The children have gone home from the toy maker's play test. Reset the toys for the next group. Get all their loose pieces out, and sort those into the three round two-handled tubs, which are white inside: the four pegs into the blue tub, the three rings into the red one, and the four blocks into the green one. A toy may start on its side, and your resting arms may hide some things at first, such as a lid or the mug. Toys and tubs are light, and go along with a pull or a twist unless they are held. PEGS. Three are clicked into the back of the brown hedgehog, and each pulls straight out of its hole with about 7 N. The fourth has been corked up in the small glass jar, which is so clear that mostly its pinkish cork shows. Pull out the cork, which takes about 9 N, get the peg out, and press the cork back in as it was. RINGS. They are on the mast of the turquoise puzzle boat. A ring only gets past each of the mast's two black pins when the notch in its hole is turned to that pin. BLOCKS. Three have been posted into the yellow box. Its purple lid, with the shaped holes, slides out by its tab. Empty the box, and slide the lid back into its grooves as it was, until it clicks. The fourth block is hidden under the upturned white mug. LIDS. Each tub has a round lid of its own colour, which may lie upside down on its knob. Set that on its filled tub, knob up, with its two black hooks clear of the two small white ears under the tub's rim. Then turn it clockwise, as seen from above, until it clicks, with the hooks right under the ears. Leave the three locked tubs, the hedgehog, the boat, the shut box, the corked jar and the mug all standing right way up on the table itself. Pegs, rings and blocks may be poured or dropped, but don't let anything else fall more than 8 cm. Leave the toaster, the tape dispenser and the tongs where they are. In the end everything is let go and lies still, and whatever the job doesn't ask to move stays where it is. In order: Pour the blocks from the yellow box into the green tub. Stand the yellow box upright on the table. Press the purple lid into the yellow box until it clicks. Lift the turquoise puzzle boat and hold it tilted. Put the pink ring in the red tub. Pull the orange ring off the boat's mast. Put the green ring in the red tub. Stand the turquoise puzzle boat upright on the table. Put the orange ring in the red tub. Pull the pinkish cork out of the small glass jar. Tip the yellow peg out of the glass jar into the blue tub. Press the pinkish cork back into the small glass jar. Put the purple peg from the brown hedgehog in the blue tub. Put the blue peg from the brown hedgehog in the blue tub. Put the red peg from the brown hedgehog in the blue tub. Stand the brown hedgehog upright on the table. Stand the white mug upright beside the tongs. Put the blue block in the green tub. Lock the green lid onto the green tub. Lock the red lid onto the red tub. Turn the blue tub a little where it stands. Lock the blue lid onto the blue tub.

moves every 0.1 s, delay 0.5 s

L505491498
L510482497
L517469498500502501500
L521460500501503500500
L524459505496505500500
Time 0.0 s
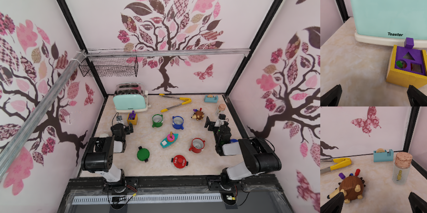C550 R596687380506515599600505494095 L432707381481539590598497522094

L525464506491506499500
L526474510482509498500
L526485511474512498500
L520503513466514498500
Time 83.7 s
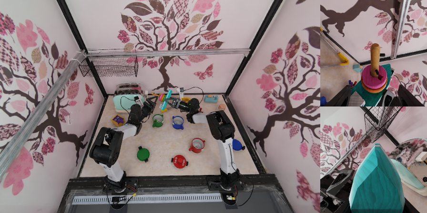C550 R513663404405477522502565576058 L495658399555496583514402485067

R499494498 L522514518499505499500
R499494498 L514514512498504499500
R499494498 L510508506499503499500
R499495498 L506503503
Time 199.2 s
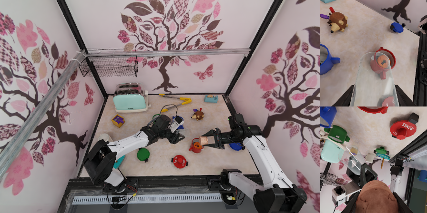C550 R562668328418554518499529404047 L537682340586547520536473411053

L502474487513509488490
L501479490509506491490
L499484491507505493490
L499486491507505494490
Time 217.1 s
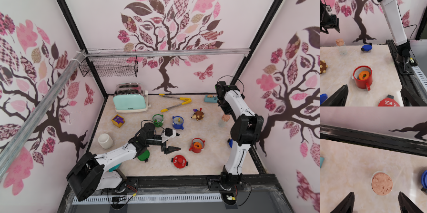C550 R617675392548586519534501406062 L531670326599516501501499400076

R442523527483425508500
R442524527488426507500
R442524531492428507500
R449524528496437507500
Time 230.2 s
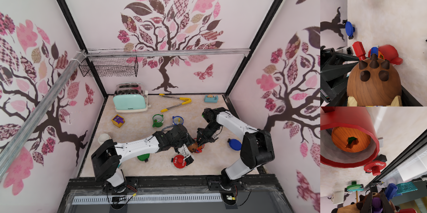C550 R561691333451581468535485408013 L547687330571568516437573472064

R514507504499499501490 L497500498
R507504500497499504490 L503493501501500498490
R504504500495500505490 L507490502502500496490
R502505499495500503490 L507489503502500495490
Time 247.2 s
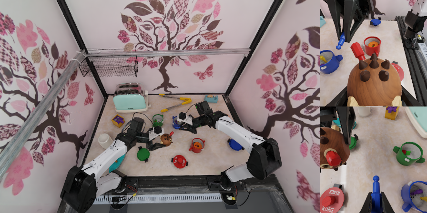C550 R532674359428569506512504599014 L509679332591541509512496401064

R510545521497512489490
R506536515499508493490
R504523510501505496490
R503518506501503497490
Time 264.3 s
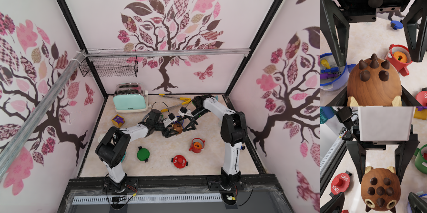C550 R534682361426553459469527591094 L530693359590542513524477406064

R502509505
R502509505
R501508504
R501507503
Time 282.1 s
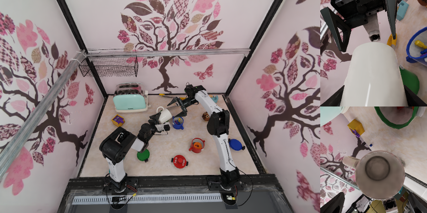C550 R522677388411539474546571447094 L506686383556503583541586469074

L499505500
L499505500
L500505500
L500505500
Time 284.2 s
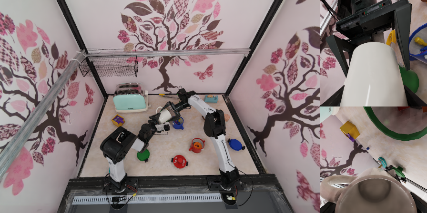C550 R511687386413540472549569446094 L505688383554505584540586468074

R501494500 L498496501
R501498500 L498498501
hold
L499502501
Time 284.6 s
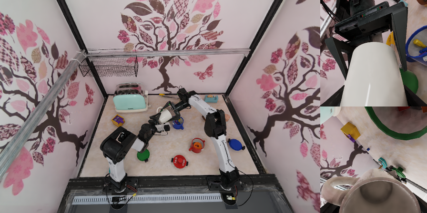C550 R511685387413542474549569446094 L506687383556504582540586468074

L499503501
L499503501
L499503501
L499503501
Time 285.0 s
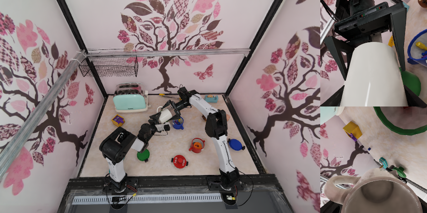C550 R511684387413542475549570447094 L506686383557503582540586470074

L500503501
L500503500
L500502500
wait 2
R500501500500500500460
R500501500500500500460
R500500500499501500460
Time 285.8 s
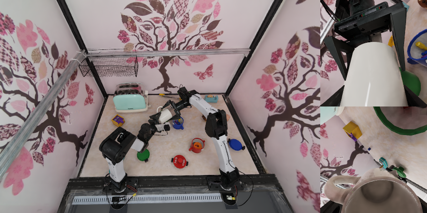C550 R511684386413542475549570447094 L506686382557503582540586469074

R500500500498501499460 L502502498
R500500500498501499460 L502501498
R500499500498501499460 L502501499
L502501499
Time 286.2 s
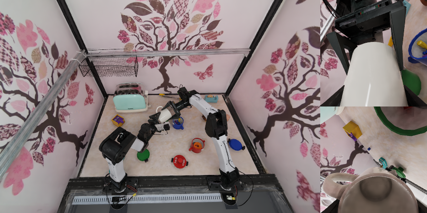C550 R511684387413541475548571449078 L505686383555503584542585469074

L502501499
L502501499
L502501499
L502501499
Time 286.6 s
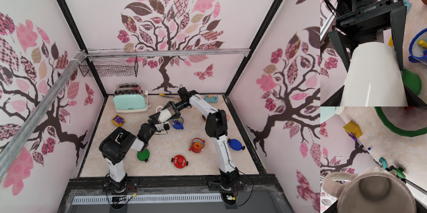C550 R511684387412541475548571449078 L505686383555503584542585469074

L502501499
L502501499
L501502498
L501502498
L501502498
L501502498
L501502498
L501502498
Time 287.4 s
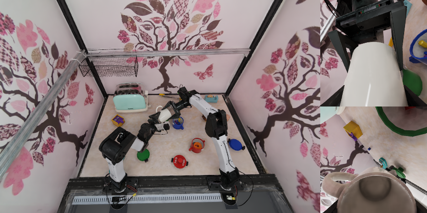C550 R511683387413542475548571449078 L505686383555503584542585469074

L501502499500501501520
L501502499500501501520
L501502498500501501518
R498498501506497504490 L496510502494497498500
R497497502509496505490 L493512505492495497500
R497497502509496505490 L492512505492495497500
R498497501508496505490 L493512504493495497500
R498498501507496504490 L488511494493496498500
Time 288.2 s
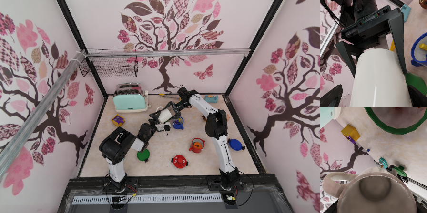C550 R512684386414544475550563441078 L508683382559499581537589474093

R499497500505497504490 L484510484494497499500
R499497499503498503490 L480507475496498500500
R499497499501498503490 L480500472
R507494501504500499490 L487497481
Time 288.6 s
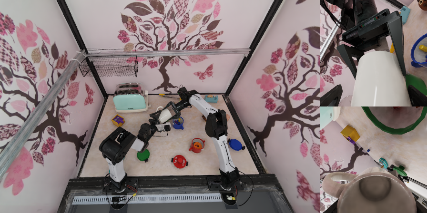C550 R512685386414544476549565443078 L507683382558499581539588473093

R516490505506502497490 L493497491
R529487510511504492490 L498497498
R541483514515506488490 L499498499
R556476522522508482490 L499498499
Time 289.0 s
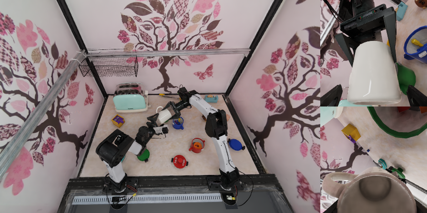C550 R512685387413543475550569447078 L501686376556504583540586469093

R566472526528509479490 L499498499
R568475529530508476490 L499499499
R568480530530507475490 L499499499
R566489532528505473490
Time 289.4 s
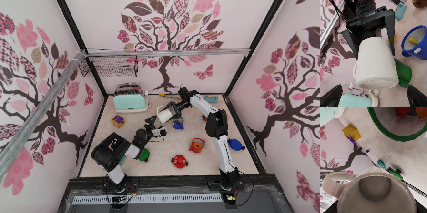C550 R516685389414547479551571451078 L500686373556504583540586469093

R565495534527504471490
R569497539528503468490
R572497542529503466490
R575500546528502463490
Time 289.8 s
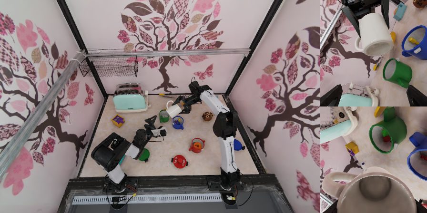C550 R535677397422563500559573465078 L500686373556503583541586469093

R576503549527501461490
R573507550524501460490
R570516550519501460490
R564530547512503460490
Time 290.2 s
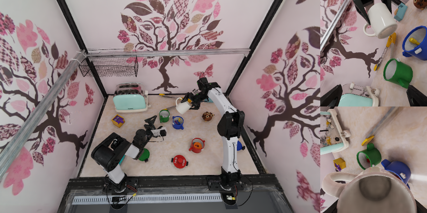C550 R552679406439578516575563480078 L500685373556503583541586470093

R560539545508504461490
R549540537505504468490
R539537530504505474490
R530525523506505481490
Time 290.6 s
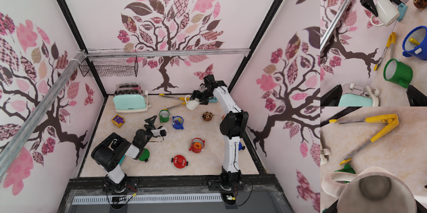C550 R570679417464587533591540493078 L500685373556503583541586470093

R524515519507505486490
R520506516508506489490
R518498514507506490490
R517493514507506491490
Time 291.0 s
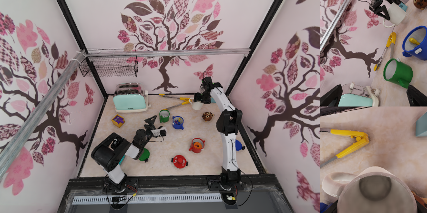C550 R579695425486594532599516496078 L500685373556503583541586470093

R517490513507506491490
R516490512507506491490
R516490512507506492490
R515491510506505492490
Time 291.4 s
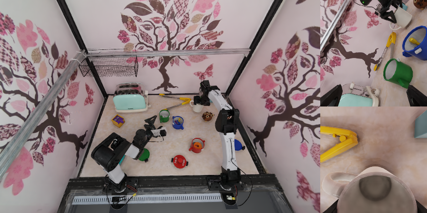C550 R581701427490594532599511497078 L500685373556503583541586470093

R513492507504505494490
R510494504503504495490
R507494503502503497490
R505495502501502498490
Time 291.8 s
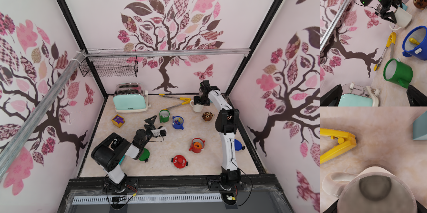C550 R582701428492593535599509497078 L500685373556503583541586470093

R502496501
R501497500
R500501498
R500503497
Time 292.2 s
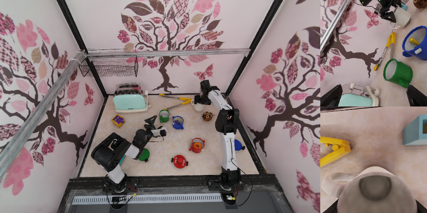C550 R584700430498593538600505494078 L500685373556503583541586470093

R500503498
R500503498
R500503499
R500503499
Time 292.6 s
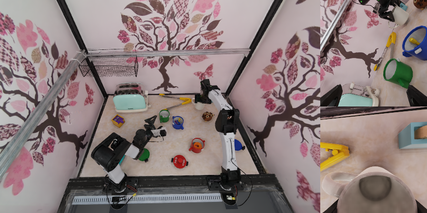C550 R585698430499592540600504493078 L500685373556503583541586470093

R499503500
R499503500
R499502500
R499509500
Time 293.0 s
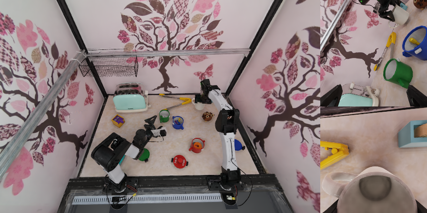C550 R585698430499592539600504493078 L500685373556503583541586470093

R499514500
R499518500
R499520500
R499516501
R499513502
R499509502
R499509499
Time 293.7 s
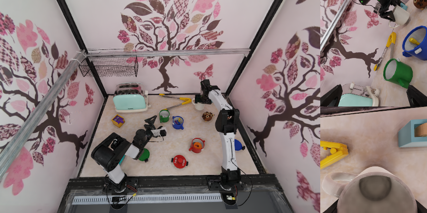C550 R585700430500593538600503493078 L500685373556503583541586470093

R499509496499500500518
R499509495498500500518
R499508494498500500516
R499505494
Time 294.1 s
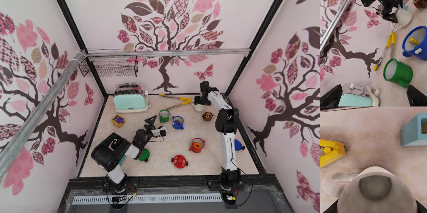C550 R585703431499592540600504493078 L500685373556503583541586470093

R499502495
R499499496
R499497498
R499497498
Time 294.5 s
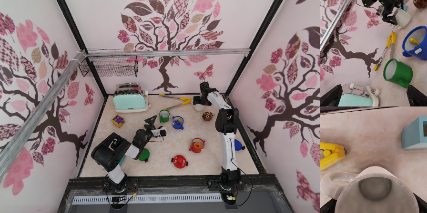C550 R585705431499592540600504493094 L500685373556503583541586470093

R500496499
R500497499
hold
hold
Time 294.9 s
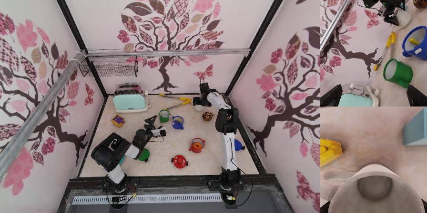C550 R585706430500592539600504493094 L500685373556503583541586470093

R500502499
R500502499
hold
hold
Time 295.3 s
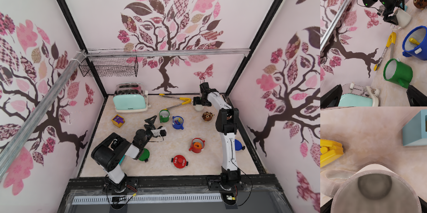C550 R585705430499592539600504493094 L500685373556503583541586470093

hold
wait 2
R499492496 L488499503495496496500
R498483493 L476499506491492493500
R497472488 L457499510483485488500
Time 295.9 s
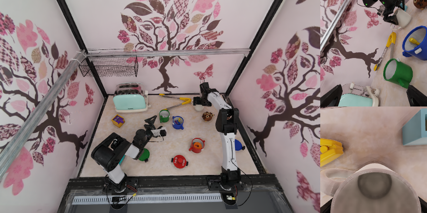C550 R585705430500592539600504493094 L500685373556503583541586470093

R497463486 L442500513478479485500
R497465487 L435507511473477485489
R496472489 L434516508470476485489
R496485493 L434524504467476485486
R496493496 L435524502466475485492
R496496499 L432524496464473484488
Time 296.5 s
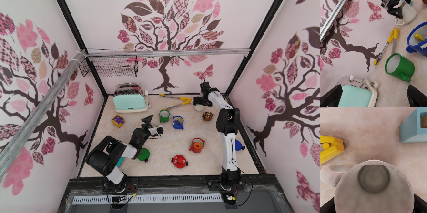C550 R585700427500592538600504492094 L490683375546506588553578467093

R496495500 L430525490463472483491
R496495502 L429529481461471482487
R495495502 L429531473459470481492
R496495502 L433532464458469479488
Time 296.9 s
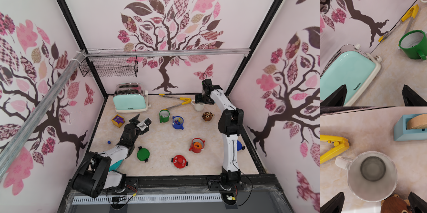C550 R586694425500592538600504491094 L467685378524525594573559466076

R498496501 L437532458458468478492
R500497501 L444536449456468477495
R502498501 L450538442455468476500
R502498501 L462533442459471478500
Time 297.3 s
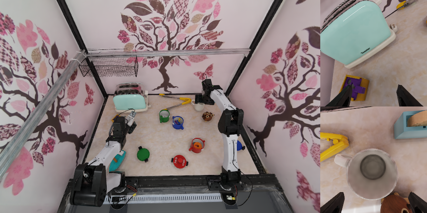C550 R585694424499593538600504492094 L442690375500552585591536478060

L471528444463474480500
L485520453471481483500
L492514462478486487500
L499507474486493492500
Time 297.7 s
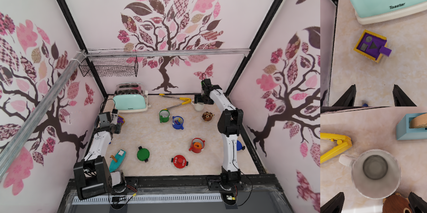C550 R584693425499592538600504492094 L419698364487581557599513505052

L502503484491497495500
L502500491494499497500
L500499495496499498500
L499499496497499498500
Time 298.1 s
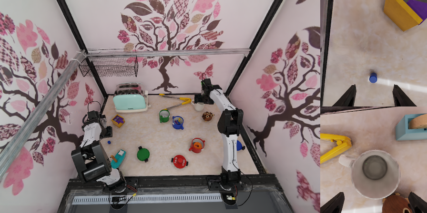C550 R584693425500592538600504492094 L410705350492596527596501527052

L499499497497499499500
L499499497
L500499498
hold
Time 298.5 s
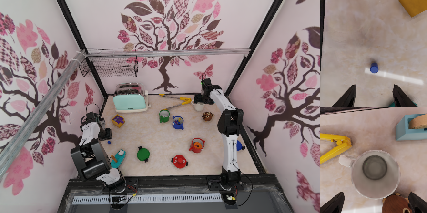C550 R584693425500592538600504492094 L411706347494597522596499530052

hold
hold
hold
hold
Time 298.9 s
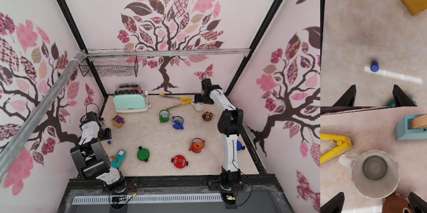C550 R584693425500592539600504492094 L411705347495598520595499530052

L499510501
L499520501
L499532502
L499539501
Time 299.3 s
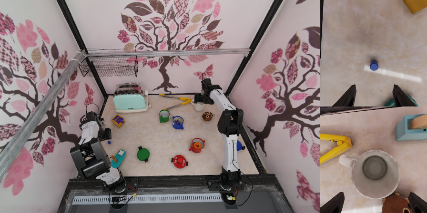C550 R584693425500592539600504492094 L411705346495598519595499530052

L498537503
L497532506
L497525506503500501500
L497522506503500501500
L498514504
L499509502
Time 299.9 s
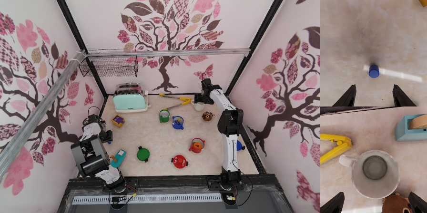C550 R584693425500592539600504492094 L411716346497599517595498530052

L501505500
L502505498
L502505496
L502504497
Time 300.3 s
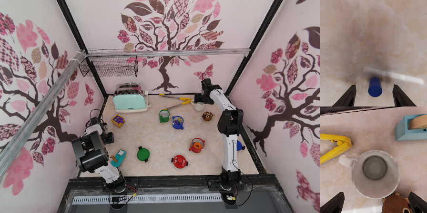C550 R584693425500592539600504492094 L410722348496598518595498531052

L501502499
hold
hold
hold
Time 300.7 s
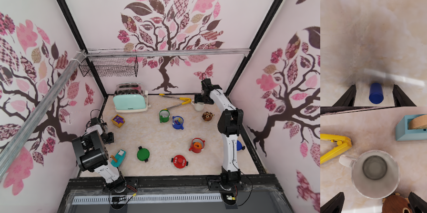C550 R584693425500592539600504492094 L410723348495598519595499531052

L501500499500500500460
L501500499500500500460
L500499499500500500466
L500499500500500500482
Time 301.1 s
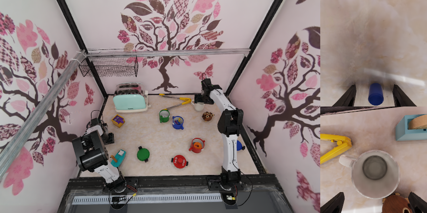C550 R584693425500592539600504492094 L410723348495598519595499531052

L500499500500500500483
L500499500500500500483
hold
hold
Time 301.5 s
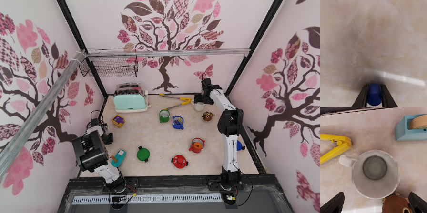C550 R584693425500592539600504492094 L410724347495598519595499531018

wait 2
L500489500
L500479500
L501465501
L502454505503501501490
L514447511505504499490
L528445514505506498490
L545449520507510496490
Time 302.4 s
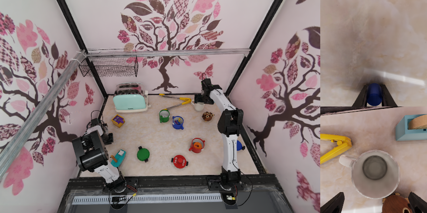C550 R584693425500592539600504492094 L411723346496598518595498531018

L557452524509512495490
L562459527510514494490
L563463530511514494490
L564468534513515495490
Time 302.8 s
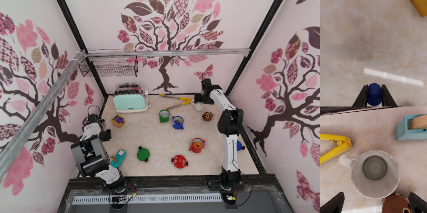C550 R584693425500592539600504492094 L411708350494597523596499529018

L565470536514515495490
L565472538516516495490
L565472543518516495490
L566477546518517495490
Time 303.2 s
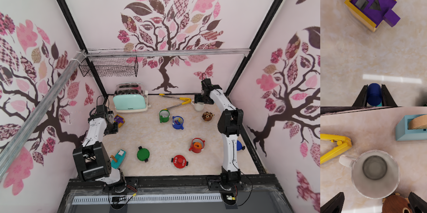C550 R584693425500592539600504492094 L430695359502595532599494512018

L568482549518517495490
L569486550518517495490
L570487550519518494490
L571487551520518494490
